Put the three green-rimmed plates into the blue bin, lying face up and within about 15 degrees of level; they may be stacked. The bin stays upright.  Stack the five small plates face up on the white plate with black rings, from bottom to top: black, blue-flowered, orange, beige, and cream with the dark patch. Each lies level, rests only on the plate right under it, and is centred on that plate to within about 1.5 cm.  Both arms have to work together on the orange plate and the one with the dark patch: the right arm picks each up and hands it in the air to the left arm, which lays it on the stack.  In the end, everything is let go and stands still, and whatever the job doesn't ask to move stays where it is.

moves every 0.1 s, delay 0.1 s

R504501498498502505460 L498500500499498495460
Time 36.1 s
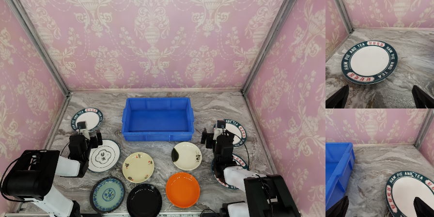C550 R560690374509531595600498492095 L403702378482534592598506517095

R508502496497505509460 L496499500499497490460
R514502494495508515460 L493498501498495484460
R517500493495510520468 L490492503499493479468
R518499493494511522478 L489489505500492476478
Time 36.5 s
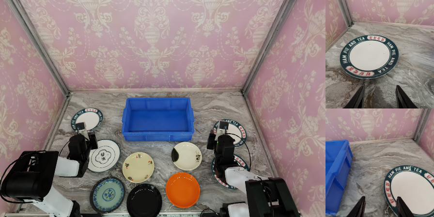C550 R564693371511537592599507485031 L402705376483541590598496521031

R517498494494511524493 L490489506500492475493
R516498495494511524500 L492492505498493474500
R515500494494511525500 L492493504498493474500
R515501493493510525500 L492492504498493474500
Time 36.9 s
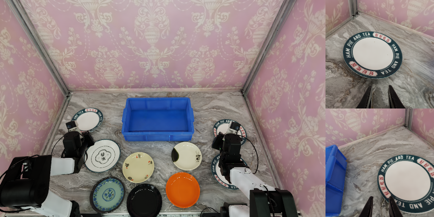C550 R570693369514546588592527472024 L398703377485546587592473530025

R514501493493510525500 L492491504498493474500
R514499493494510525500 L492491504498493474500
R512499493494510525500 L493490505499493474500
R512499493494510525500 L493490504499493474500
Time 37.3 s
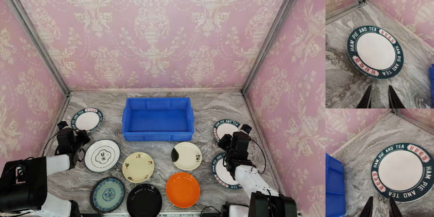C550 R577695366512556582580544458024 L395703377490553584579453539025

R512498493494510525500 L493489504499493473500
R512497493494510524500 L492488504499493474500
R512498492494509524500 L493486505499493474500
R511500492493509524500 L494487505499493474500
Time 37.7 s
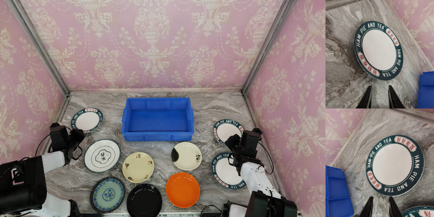C550 R582696363509563577562557446024 L392703377496557582562437547025

R511503492492509525500 L494487504499493474500
R510504492492508525500 L493489504499493474500
R509503491492508525500 L493491503498494474500
R504501494495505519500 L496493504499496481500
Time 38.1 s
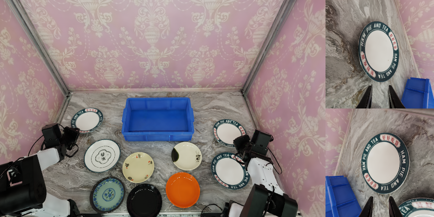C550 R589697360502571571538565434024 L388700378503558581538424553025

R502500495495504517500 L498495503498497483500
R501500495496504515500 L499496503498498484500
R504499496496504514500 L496495503498497485500
R504498497496504512500 L496494504499497487500
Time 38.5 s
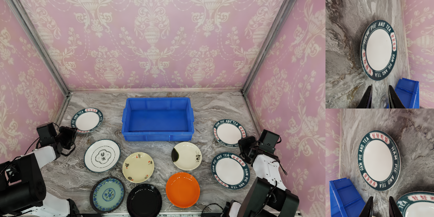C550 R591698358496573568525566430024 L387700378508559580525421556025

R503498497496503512500 L497494504499498487500
R504498497497503512500 L497495504499498487500
R504499496497504512500 L495494504499497487500
R502499497497502509500 L497494503500498491500
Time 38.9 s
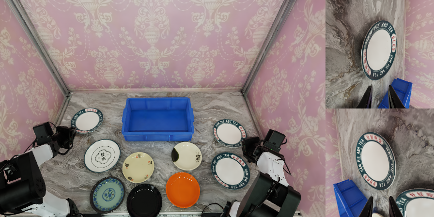C550 R593698357493575566517566427024 L386700378512559580515420558025

R499498499498501507500 L499495503500499494500
R498497500499500504500 L500495503500500496500
R498497501500500503500 L499495503
R499497501 L498495504
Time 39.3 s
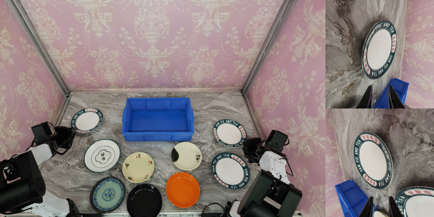C550 R593699357491575565513566426024 L386700378514559579510420558025

R499497501 L498494504
R500497501 L498495504
R500497501 L499498502
hold
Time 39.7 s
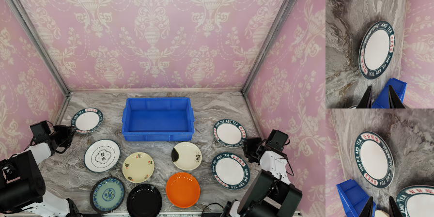C550 R593698357489575565512566426024 L386699379514558580510419558025

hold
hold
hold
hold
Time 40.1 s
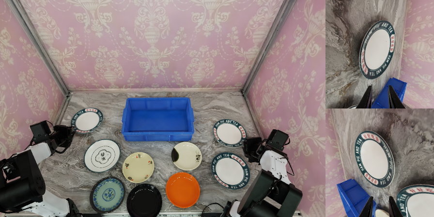C550 R592698357489575565512566426024 L386699379515559580510419558025

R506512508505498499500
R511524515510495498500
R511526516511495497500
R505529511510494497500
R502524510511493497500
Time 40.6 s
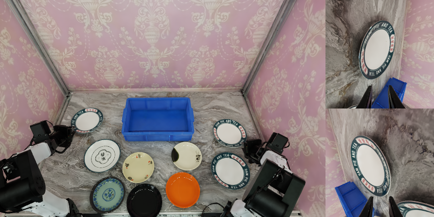C550 R595707360486572568512569429024 L386699379515559580510419558025

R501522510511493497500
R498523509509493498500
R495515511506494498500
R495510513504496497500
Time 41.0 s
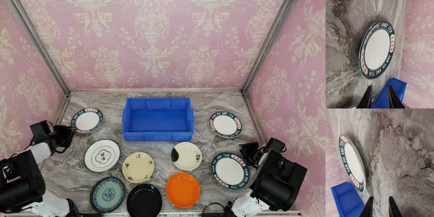C550 R596715362482568571513573433024 L386699379515559580510419558025

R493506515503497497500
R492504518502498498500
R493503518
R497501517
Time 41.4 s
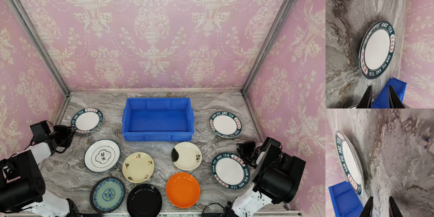C550 R593717367480567571515574435024 L386699379515559580510419558025

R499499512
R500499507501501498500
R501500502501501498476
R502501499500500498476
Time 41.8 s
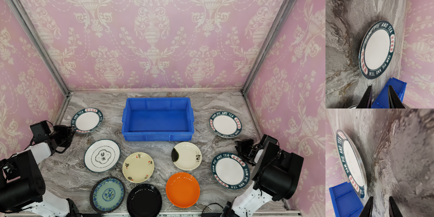C550 R592717368480567572514574435008 L386699379515559580510419558025

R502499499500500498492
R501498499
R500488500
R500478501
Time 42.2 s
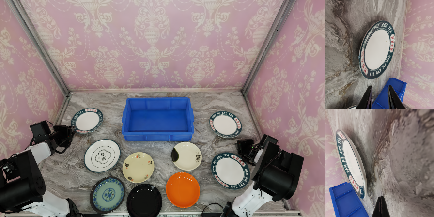C550 R592717368479567571514574434000 L386699379515559580510419558025

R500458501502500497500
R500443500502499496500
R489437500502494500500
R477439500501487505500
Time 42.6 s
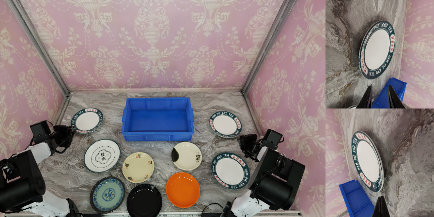C550 R594700370481565574516576437000 L386699379515559580510419558025

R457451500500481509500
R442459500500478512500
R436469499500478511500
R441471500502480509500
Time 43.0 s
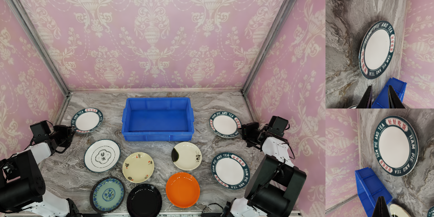C550 R582686374463561570520579442000 L386699379515559580510419558025

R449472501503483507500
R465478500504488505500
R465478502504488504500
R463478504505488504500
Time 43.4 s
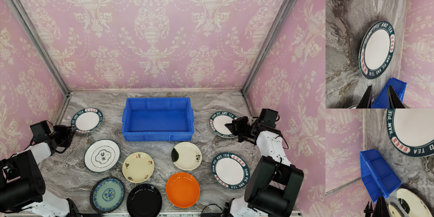C550 R571681375450558565522581445000 L386699379515559580510419558025

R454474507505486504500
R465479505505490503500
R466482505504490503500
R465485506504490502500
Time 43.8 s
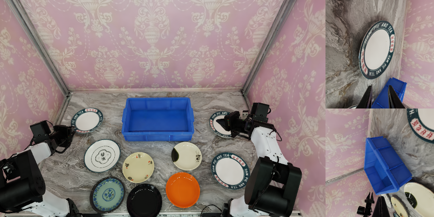C550 R560676377441554560526583451000 L386699379515559580510419558025

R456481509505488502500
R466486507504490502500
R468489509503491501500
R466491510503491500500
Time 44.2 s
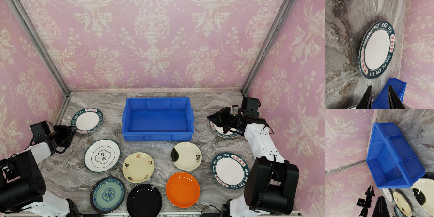C550 R547671380433551554530585456000 L386699379515559580510419558025

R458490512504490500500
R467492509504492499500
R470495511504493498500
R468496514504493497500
